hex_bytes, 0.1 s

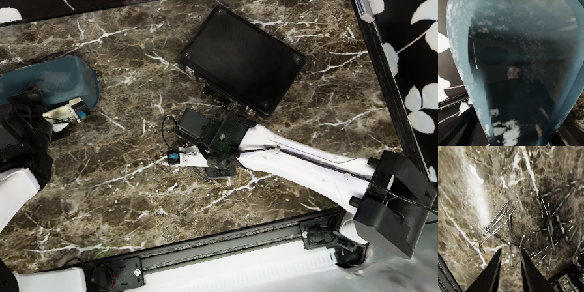R -3 694 101, -13 99 -1, -7 0 100, 29. L -432 677 240, -26 56 79, 16 83 -53, 92. Camera 747, 1 98 19, 100 -1 0

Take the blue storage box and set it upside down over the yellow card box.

800800800800800800AC67FC84B7D0800800800000
